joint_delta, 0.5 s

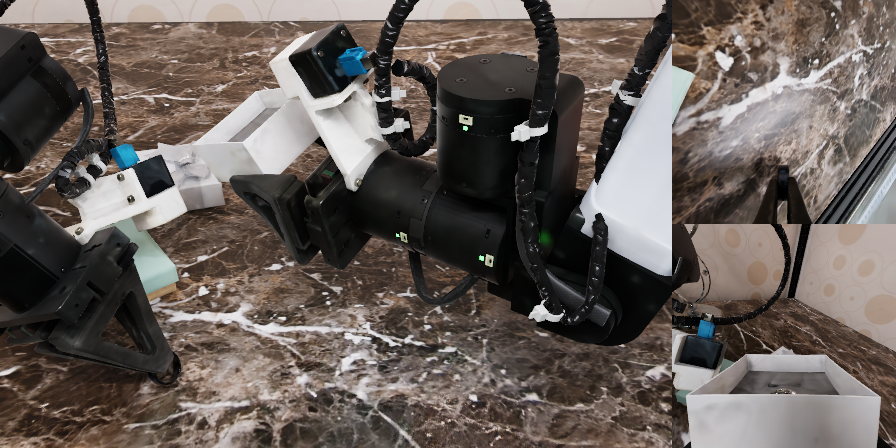R joints 54 109 29 74 3 -12, 269 51 111, 62 78 -11, 78 -59 20, 70. L joints -25 75 27 -30 33 -4, 153 138 27, -5 -58 -82, -39 -74 55, 7. Camera -146 9 397, 76 0 -65, 0 -100 -1

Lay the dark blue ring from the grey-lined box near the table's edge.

R500500500500500500496 L499451560395498499512
